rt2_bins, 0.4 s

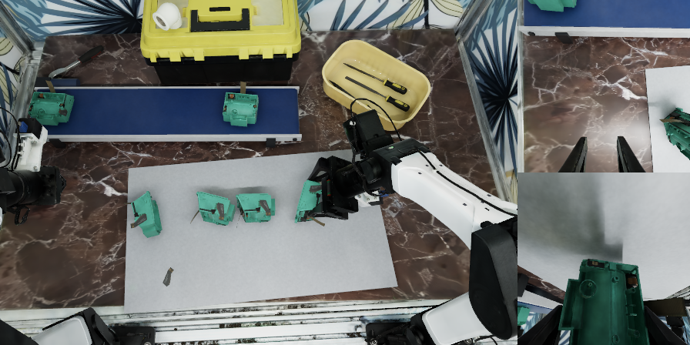R 277 -113 79, 2 56 -83, -100 4 1, 70. L 288 393 143, 42 -1 -91, 0 -100 1, 31. Camera -4 6 871, 39 -1 -92, -2 -100 0

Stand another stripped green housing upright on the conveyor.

0 129 128 134 129 121 139 98 128 128 128 128 128 128 170
